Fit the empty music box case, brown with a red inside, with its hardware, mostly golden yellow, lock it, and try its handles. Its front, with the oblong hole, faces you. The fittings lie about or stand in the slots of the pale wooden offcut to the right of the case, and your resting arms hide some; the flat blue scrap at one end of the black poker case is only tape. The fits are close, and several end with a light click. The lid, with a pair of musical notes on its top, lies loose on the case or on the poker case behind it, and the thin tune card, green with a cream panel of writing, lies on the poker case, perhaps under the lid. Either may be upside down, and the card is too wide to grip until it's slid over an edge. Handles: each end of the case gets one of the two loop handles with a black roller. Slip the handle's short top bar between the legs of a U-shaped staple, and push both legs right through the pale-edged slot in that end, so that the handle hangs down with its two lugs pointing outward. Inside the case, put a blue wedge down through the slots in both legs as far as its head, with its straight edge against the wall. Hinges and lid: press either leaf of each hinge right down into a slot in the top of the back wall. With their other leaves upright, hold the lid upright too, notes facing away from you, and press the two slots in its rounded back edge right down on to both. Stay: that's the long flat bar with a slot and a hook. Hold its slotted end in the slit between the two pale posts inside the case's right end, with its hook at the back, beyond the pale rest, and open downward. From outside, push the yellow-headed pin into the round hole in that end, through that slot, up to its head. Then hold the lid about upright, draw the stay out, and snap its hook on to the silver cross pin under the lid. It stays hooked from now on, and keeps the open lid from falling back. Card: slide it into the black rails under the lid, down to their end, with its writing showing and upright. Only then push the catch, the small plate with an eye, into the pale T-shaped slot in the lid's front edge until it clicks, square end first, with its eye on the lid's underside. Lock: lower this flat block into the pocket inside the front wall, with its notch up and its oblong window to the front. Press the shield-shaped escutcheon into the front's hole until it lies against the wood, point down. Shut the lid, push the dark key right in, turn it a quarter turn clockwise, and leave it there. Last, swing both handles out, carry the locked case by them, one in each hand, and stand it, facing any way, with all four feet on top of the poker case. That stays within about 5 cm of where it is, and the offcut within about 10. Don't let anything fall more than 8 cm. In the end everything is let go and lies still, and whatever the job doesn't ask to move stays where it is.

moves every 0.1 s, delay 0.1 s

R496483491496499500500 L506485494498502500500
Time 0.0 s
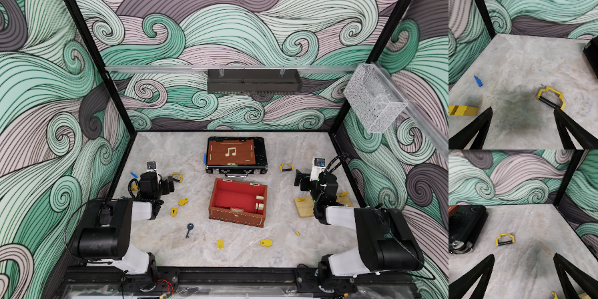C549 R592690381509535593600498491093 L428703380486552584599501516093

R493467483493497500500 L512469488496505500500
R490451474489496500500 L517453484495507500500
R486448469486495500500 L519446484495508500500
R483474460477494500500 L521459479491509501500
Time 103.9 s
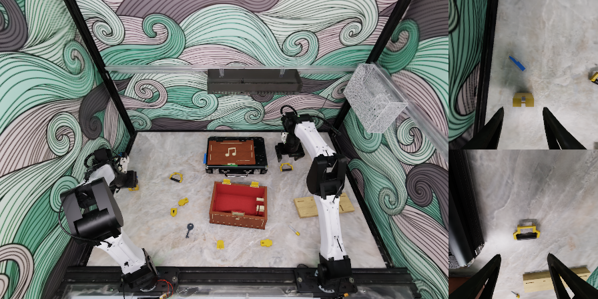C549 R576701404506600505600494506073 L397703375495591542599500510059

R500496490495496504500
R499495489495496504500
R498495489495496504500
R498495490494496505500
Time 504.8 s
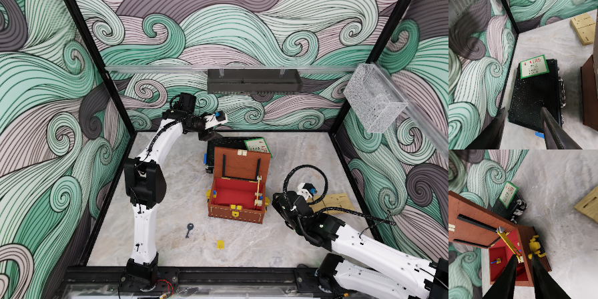C549 R552683348484558580561569462026 L498659411574558534511538408055

R502499526505494516500 L498481473513505511500
R501497532507492518500 L496483470514505512500
R499496530507492516500 L497490475512504511500
R496495533508491515500 L497491474513505511500
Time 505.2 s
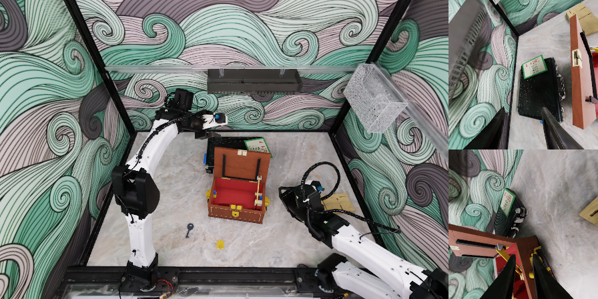C549 R559686356478554581547579460028 L496648403571559539503554416056

R494494536510490515500 L496493474514505511500
R496491535511491514500 L496498478512504510500
R497491537512492513500 L496499478514504510500
R496489540514491513500 L496500479516504511500
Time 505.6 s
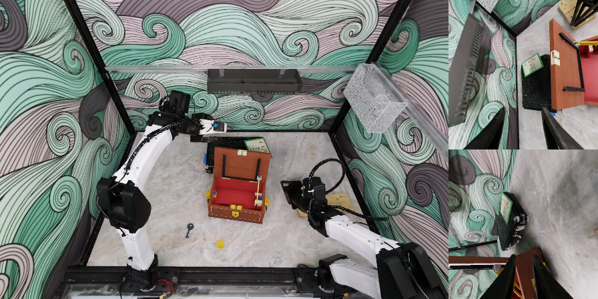C549 R562691366470550581536585461028 L494643394568559543493564424056

R497488538513492512500 L497504481515504510500
R499487541515492512500 L497508483516504511500
R497480546517492513500 L496512486518504511500
R497479545517493512500 L496516488516504510500
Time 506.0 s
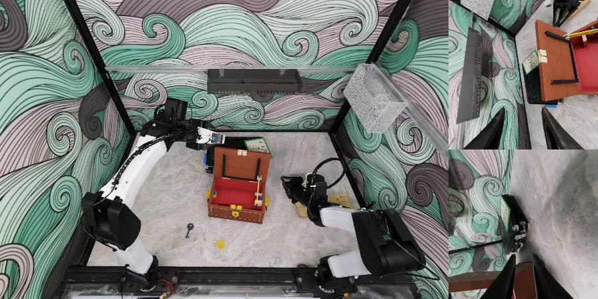C549 R565697376463545581528589464028 L491642386565559549483574434056

R498484543518493513500 L497521491517504510500
R498487542519493513500 L497525494518504511500
R498489536517493511500 L498524497515503509500
R496490531517493511500 L500521501513502508500
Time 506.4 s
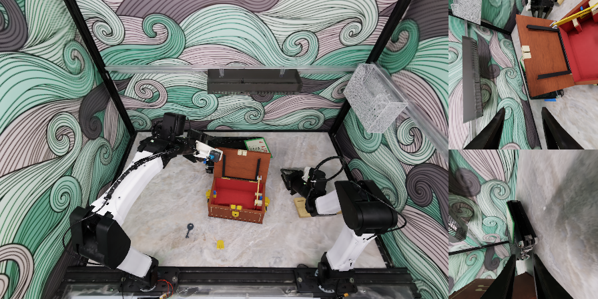C549 R567701388456534583517594471028 L489649380562558553472580446056

R494489527518492511500 L501516504513501506500
R494489521515494508500 L502513503509500504500
R490489518512495505500 L502511502507500503500
R486483518511496503500 L502507504506500502500
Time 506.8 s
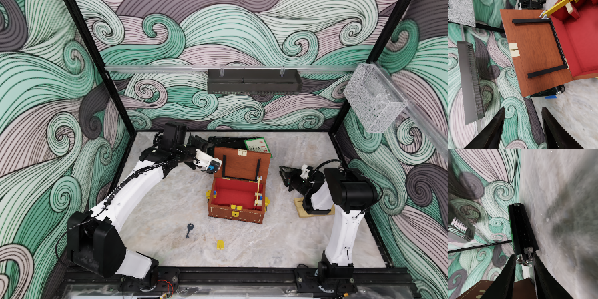C549 R567704395451523584509597479028 L488653379560556557466582455056

R485484520509497501500 L502509502505500502500
R487492514506497501500 L502509501503500502500
R488496510504497500500 L502509501
R490500510503498500500 L502508501
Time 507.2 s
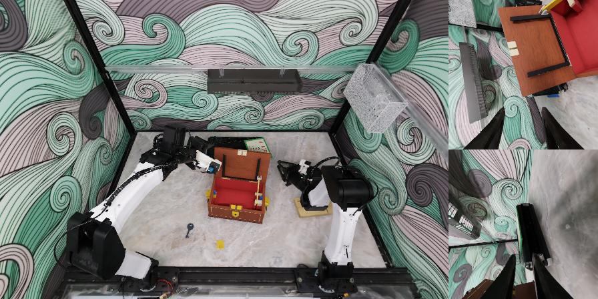C549 R564701400449516584507599486028 L488654379560554559465584459056

R489499511502498500500 L503509500
R488499511 L502510500
R489500511 L502510500
R490504511 L502510500
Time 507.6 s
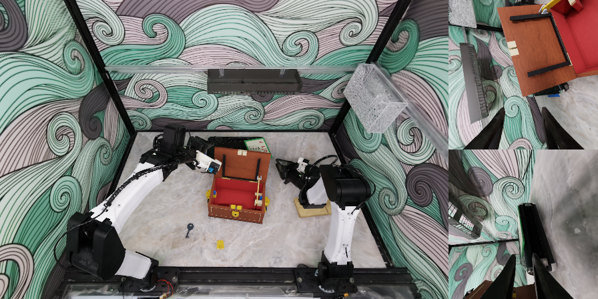C549 R563700402448514584507599488028 L488654379560554559464584459056

R491506508 L502509500
R493506505 L502507500
R494505504 L502505501
R495504504 L502505500
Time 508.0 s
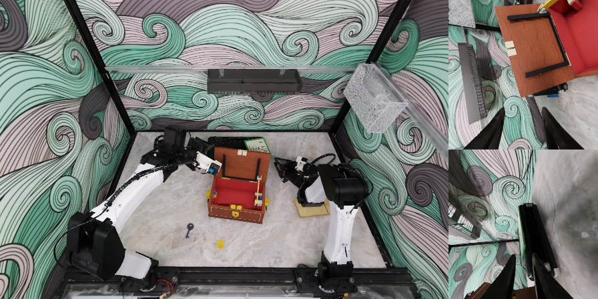C549 R562700404448514584507599488028 L488655379559554560464584459056

R495504504 L502505500
R495504503 L501503500
R495504502
R497502501
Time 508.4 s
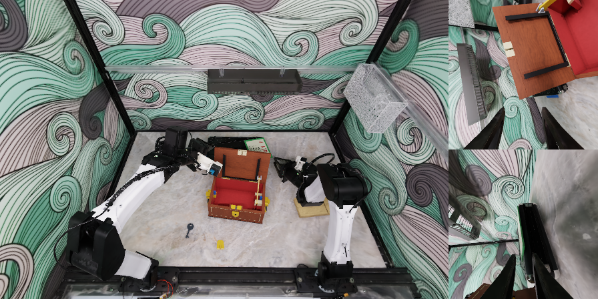C549 R561701404447514584507599488028 L489656379559554560463584460056

hold
hold
hold
hold
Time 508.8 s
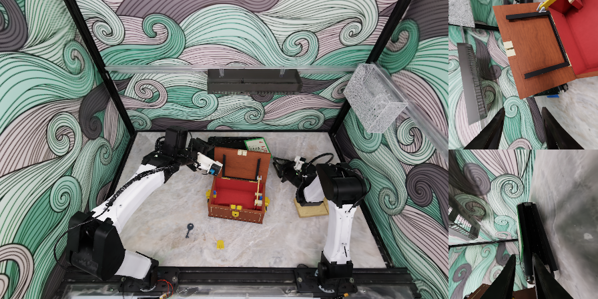C549 R560701405447514584507599487028 L488656379559554560464584460056

hold
R498500505
R495500510502500500500
R493501512
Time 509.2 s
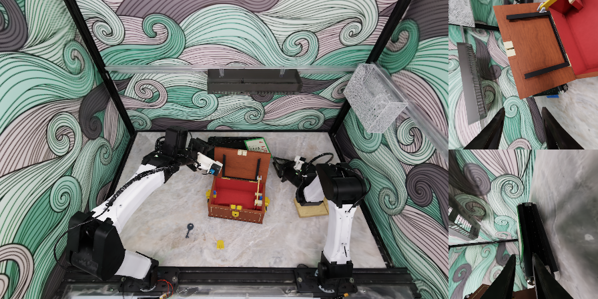C549 R560701405447514584507599488028 L489656379559554560464584459056

R493502511
R494501508
R497500506
R498501505
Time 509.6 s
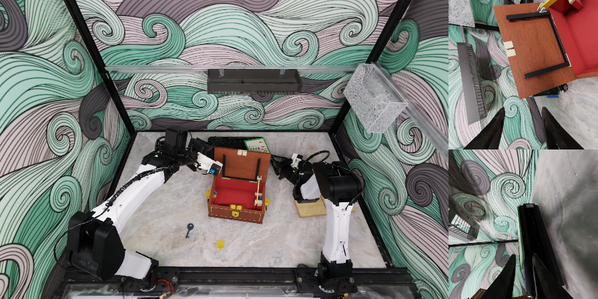C549 R558701409447513584507599490028 L489656379559554560464584459056

R497502506
R496502507500500500500
R496502507
R497502504
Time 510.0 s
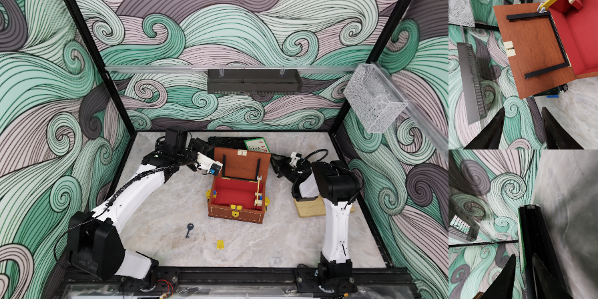C549 R557701411447512584507599490028 L489656379559554560464584459056

R499502501
hold
hold
R499501500500500500472
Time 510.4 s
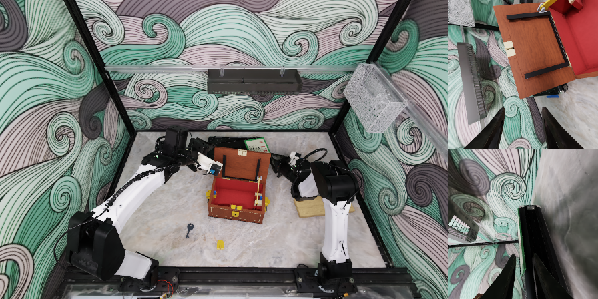C549 R557701412447512584507599490028 L489656379559554560464584459056

R499501500500500500472
R500501500500500500490
R500510497496500500500
R500511497495500500500
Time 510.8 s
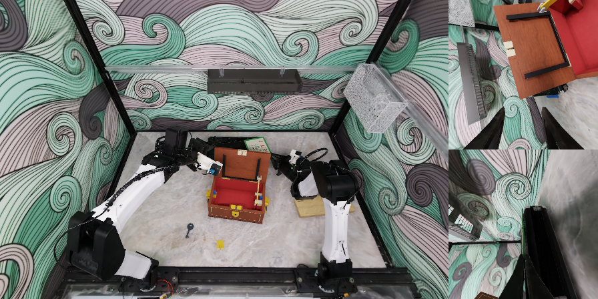C549 R556699413447509584507600494003 L489656379559554560464584459056

R500511497495500500500
R500506497496500499498
R500500497496500499498
R500494497496500499498
R500489497496500499498
R501481497500500501498
R503473497504501503498
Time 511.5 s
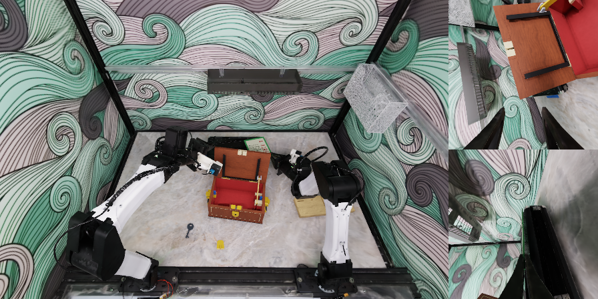C549 R556698413447511584507599491003 L489656379559554560464584459056

R502465498508500505498
R502456499512500506498
R502457500512500505498
R502457500513500504498
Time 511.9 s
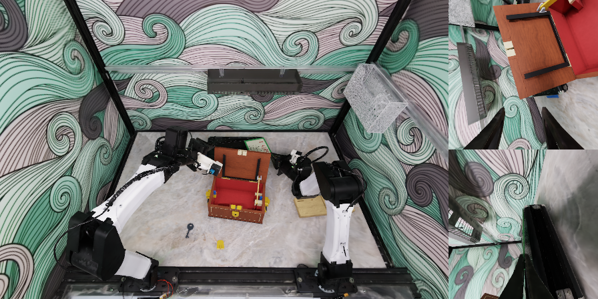C549 R557697412447512584505599489003 L489656379559554560464584459056

R502458501513500504498
R502458501514500503498
R502457501514500503498
R502457502514500503498
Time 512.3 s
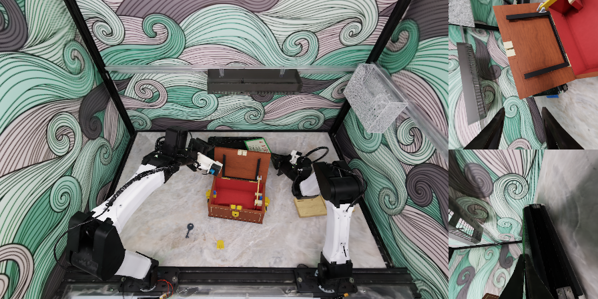C549 R557697411447512584503599488003 L489656379559554560464584459056

R502460502514500502498
R501468502512500502498
R500480501508500501498
R500490501505500501498
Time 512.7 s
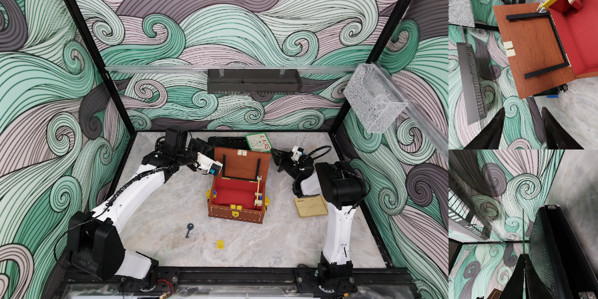C549 R557689412447503585501600497003 L489656379559554560464584459056

R500495501
R500497501
hold
hold
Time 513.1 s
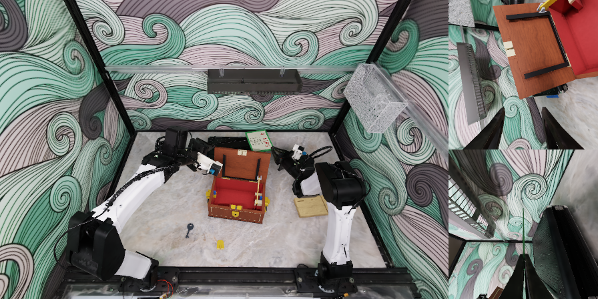C549 R557686412447500585501600501003 L489656379559554560464584459056

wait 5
R500502500
R500502500
R500503500
R497501509500497492498 L499498502505498494500
R494499519500494485498 L498495503510496488500
R491495524502492478498 L499492503509497488500
R490495522501490475498 L500479506510498490500
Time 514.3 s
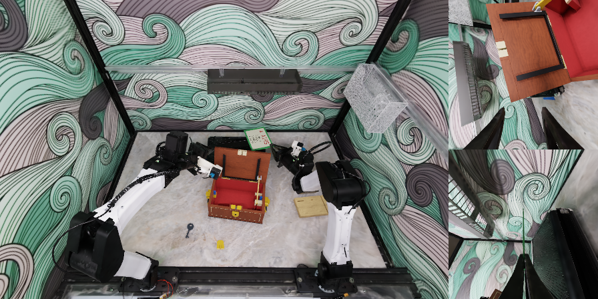C549 R555684416445501584507600503003 L488662378559553561467584458056

R488494515501489474498 L502469508510499492500
R485490510501487473498 L501474506508499494500
R483484505502486474498 L500479504506499496500
R482480502503485474498 L499482503505499496500
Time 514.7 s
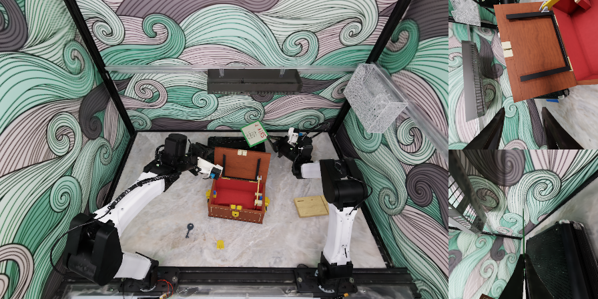C549 R552678424438511578528595509003 L489659379561547563471588462056

R481477496503484475498 L499484503505499497500
R480475493503484475498 L499488502503499498500
R477472486504482476498 L498494502
R475470482504481477498 L499498502
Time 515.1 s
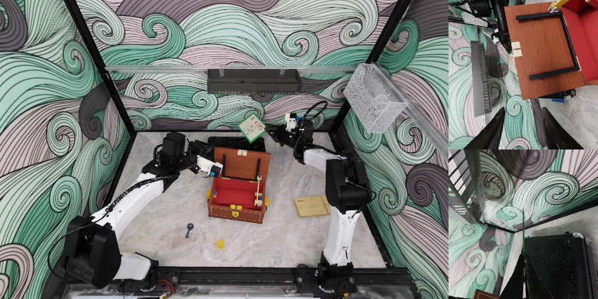C549 R548668427433520571547586520003 L489656379562543565474590465056

R481482482502485483498 L499498502
R482483479502485485498 L500498501
R482482477502484485498
R481477476503484485498
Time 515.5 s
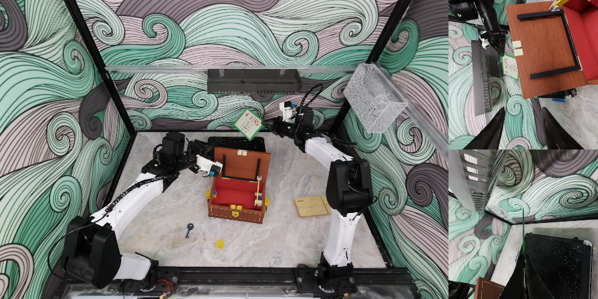C549 R543658425427528563557575532003 L489655380562543566475590465056

R481472475504484487498
R483480475503485489498 L500502500
R487487476501487491498 L499503500
R487484474502486491498 L499503500
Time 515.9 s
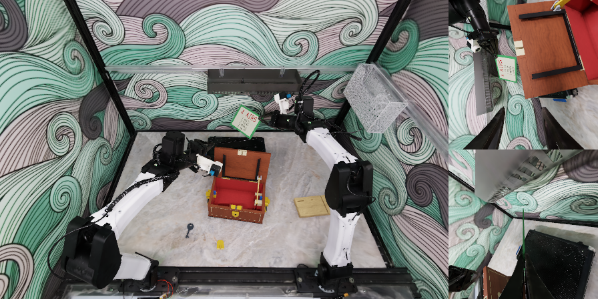C549 R538649421424533556560566544003 L489654380562542566475591466056

R485480472503485490498 L499503500
R482474467505482489498 L500502500
R480474463506480489498 L500502500
R484488467503482491498
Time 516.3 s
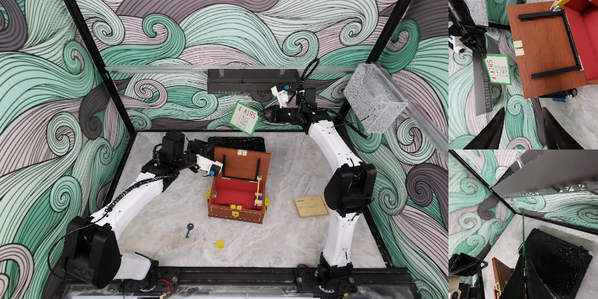C549 R535637416420535550560556557003 L489655380562543566475590465056

R485497465501481491498
R486501464501480490498
R488505470499483492498
R487505465501481493498
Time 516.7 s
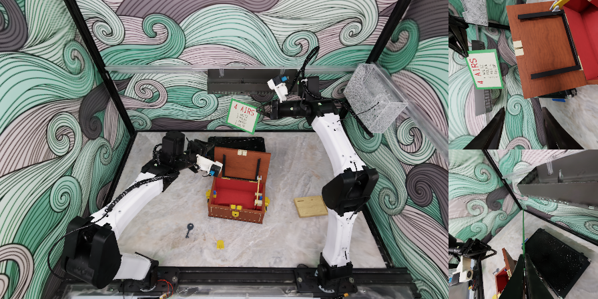C549 R532627408417537541555544571003 L489655380562543566475590465056

R488506459501479493498
R489508454504477493498
R490508451506475494498
R492512461502480496498
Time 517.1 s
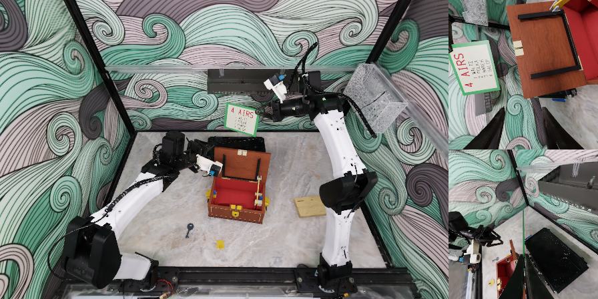C549 R529624399414540531545533583003 L489655380562543566475590465056

R496510461503482498498
R499507462504483499498
R500507461505483500498
R500502468504487501498
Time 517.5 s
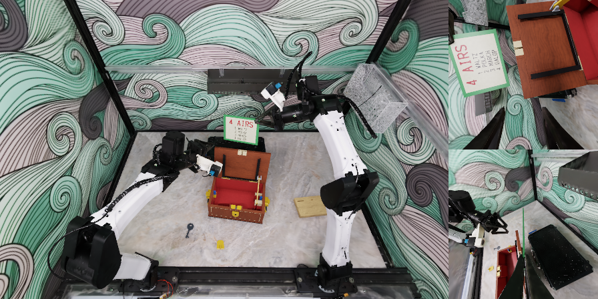C549 R529628391412543520533527590003 L489655380562543566475590465056

R500505473502489502498
R500507478501490502498
R501509481500491502498
R501508483499492502498
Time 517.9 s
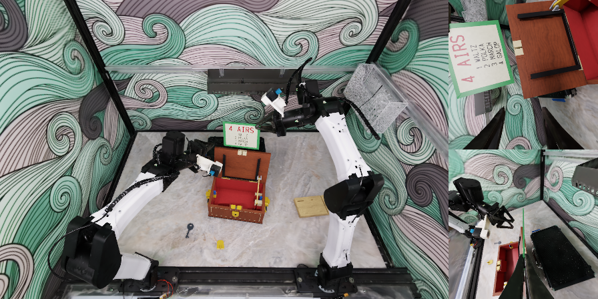C549 R529629386411542515525521594003 L489655380562543566474590465056

R501507486498494502498
R502505488497496503498
R502505490497496503498
R502505492496497503498
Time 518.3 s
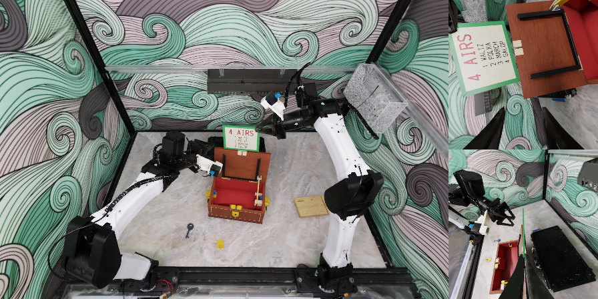C549 R529632385410542512522519596003 L489655380562543566474590465056

R501505492496497502498
R500505492495497502498
R500504492495498502498
R500504492495498502498
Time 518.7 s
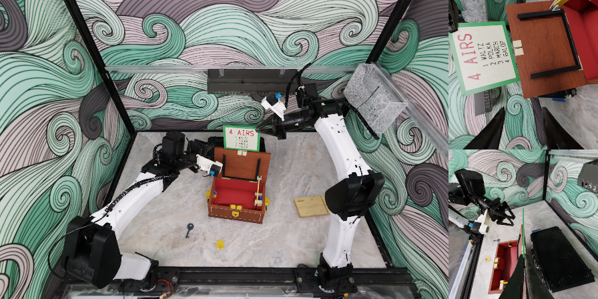C549 R529632385410542512521517596003 L489655380562543566474590465056

R500504492495498502498
R500504492494498502498
R500504492495498501498
R500503492495498501498
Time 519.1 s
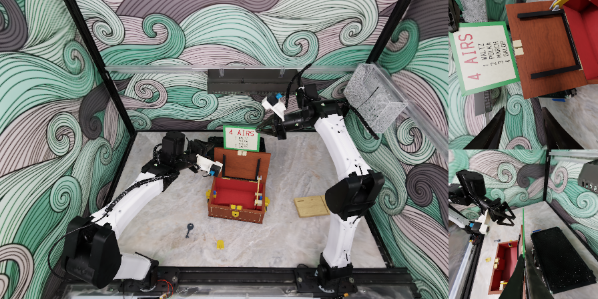C549 R529632385409541512520518596003 L489655380562543566474590465056

R500503493496499500498
R500503495496499500498
R500503497
R501503499
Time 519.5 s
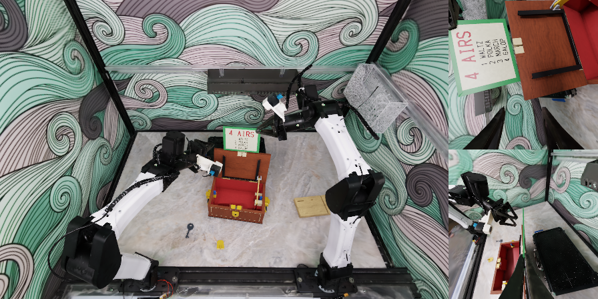C549 R529632384408539509519520596003 L489655380562543566474590465056

R501503500
R501503501
R501503502
R501503502
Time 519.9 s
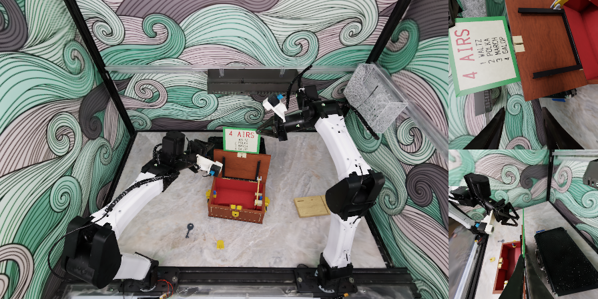C549 R529632383408539508518522596003 L489655380562543566474590465056

R501503502
R501503502
R501503502
R501503502
R501502502
R500503499501501499498
R499504496503500499498
R499505494504500498498
R499506494504500498498
R499507494505500498498
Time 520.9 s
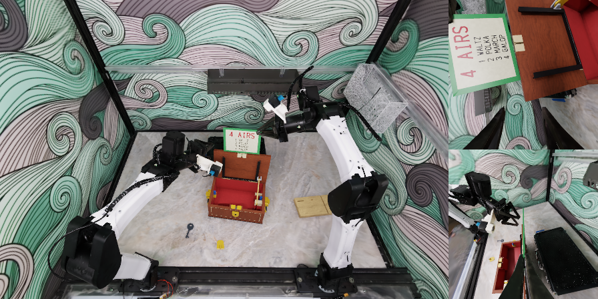C549 R530632382408539509518519596003 L489655380562543566474590465056

R499508495505499498498
R499509495505499498498
R499511496504500497498
R499511495504500497498
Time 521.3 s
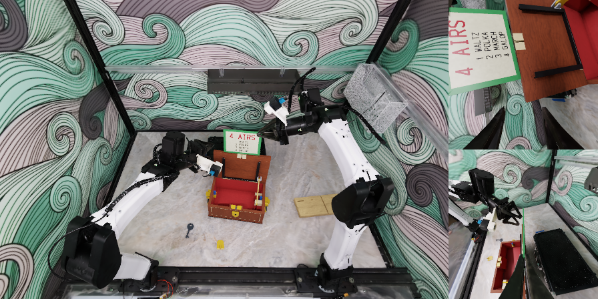C549 R530632379408538511517514597003 L489655380562543566474590465056

R500512495504500497498
R500512498502500497498
R500512501501501497498
R500512503500501497498
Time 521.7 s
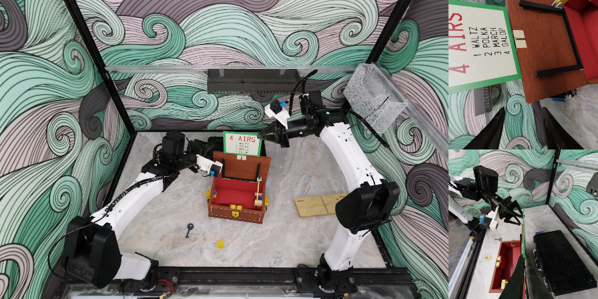C549 R530632377408538511516510598003 L489655380562543566474590465056

R500512503499501497498
R500512503499501497498
R500512503499501497498
R500512503499502497498
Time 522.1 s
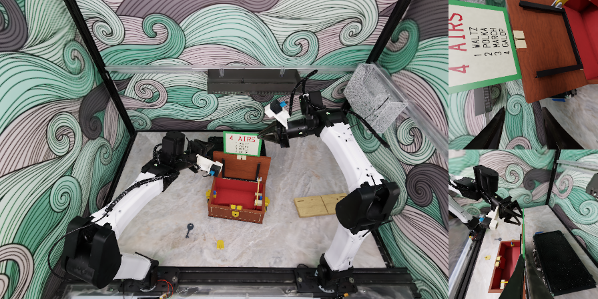C549 R530632377408538511516509598003 L489655380562543566474590465056

R500511503498502497498
R500510502497501497498
R499510501496501498498
R499508500496500499498
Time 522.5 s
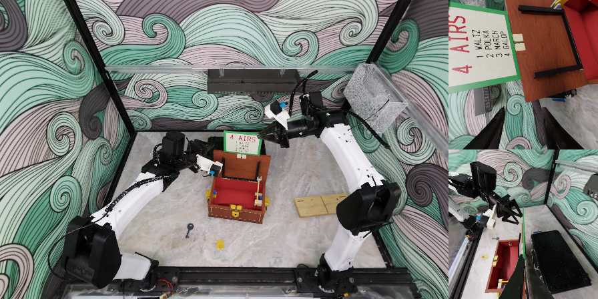C549 R530633378409539514517506598003 L489655380562543566474590465056

R498507499496500500498
R498507498496499500498
R498507498495499500498
R498506497495499500498
